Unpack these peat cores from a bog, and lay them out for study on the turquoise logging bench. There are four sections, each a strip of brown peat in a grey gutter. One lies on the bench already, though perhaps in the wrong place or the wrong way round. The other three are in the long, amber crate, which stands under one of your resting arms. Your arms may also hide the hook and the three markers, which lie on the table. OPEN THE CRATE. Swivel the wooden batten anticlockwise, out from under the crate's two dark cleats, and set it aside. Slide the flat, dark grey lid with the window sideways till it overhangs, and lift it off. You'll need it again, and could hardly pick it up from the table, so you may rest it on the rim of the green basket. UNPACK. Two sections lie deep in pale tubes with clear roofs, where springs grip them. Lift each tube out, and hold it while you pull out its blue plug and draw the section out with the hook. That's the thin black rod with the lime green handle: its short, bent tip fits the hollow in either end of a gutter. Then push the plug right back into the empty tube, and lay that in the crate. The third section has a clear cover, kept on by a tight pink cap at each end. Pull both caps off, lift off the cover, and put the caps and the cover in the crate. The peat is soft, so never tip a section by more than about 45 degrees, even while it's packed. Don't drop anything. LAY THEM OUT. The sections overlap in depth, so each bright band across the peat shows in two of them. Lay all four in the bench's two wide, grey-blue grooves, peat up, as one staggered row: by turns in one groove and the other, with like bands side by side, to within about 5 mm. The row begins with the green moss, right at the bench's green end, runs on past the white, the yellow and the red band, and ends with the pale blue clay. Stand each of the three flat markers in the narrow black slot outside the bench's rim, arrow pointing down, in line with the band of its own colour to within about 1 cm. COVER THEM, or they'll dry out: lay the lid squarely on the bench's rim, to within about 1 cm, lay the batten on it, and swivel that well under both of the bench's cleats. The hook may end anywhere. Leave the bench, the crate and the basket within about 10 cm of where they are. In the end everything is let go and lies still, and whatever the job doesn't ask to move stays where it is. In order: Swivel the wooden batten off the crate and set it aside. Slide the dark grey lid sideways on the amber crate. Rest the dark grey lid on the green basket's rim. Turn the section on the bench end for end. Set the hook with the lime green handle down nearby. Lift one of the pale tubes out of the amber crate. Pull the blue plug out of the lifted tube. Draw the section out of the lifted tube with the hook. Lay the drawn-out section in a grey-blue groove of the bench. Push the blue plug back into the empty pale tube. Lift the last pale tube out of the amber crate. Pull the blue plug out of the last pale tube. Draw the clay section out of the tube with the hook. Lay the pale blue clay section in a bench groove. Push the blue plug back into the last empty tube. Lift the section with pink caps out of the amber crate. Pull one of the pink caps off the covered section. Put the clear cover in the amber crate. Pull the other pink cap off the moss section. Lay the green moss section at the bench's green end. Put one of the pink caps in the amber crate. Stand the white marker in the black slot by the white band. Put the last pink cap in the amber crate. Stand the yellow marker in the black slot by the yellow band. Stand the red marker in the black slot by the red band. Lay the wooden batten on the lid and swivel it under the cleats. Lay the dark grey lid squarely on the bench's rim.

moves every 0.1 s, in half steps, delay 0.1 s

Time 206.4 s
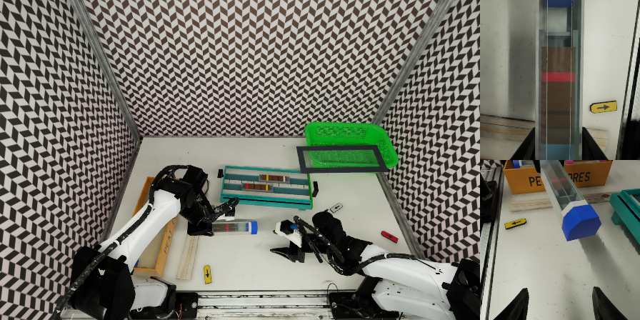C550 R528693325414546522524498597056 L479689333536593498504497400037

L541506516510532484490
L537502511510526484490
L533500508508524485490
L532504505505524487490
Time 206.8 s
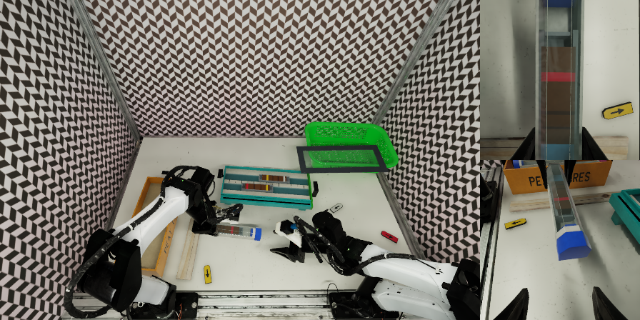C550 R528693325414546522524498597056 L482694335536593496490499401037

L530504505503522488490
L528502502503520488490
L526500502503520486490
L527500500501518486490
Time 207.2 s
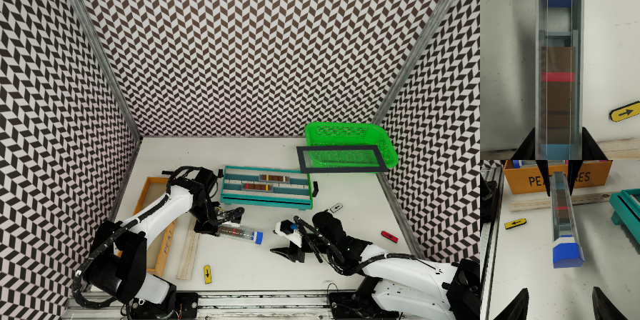C550 R528693325414546522524498597056 L484697336536593493482500402037

L527500500501518488490
L525494500501514488490
L523488499501510488490
L521484499501508488490
